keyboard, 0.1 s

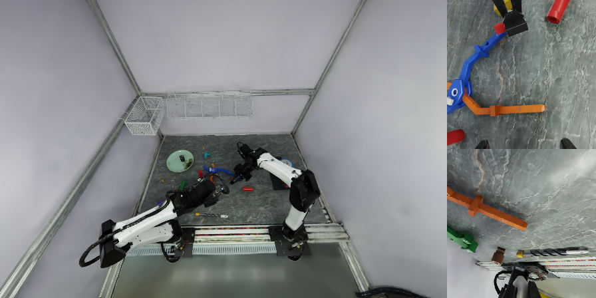R 58 757 367, -52 83 -18, 66 26 -70, 9. L -53 725 285, 42 75 52, 38 37 -85, 47. Camera 889, -1 78 62, 100 1 0

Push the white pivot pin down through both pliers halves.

R> f1 x9 L> d9 r1 s2 i1 q1 l3
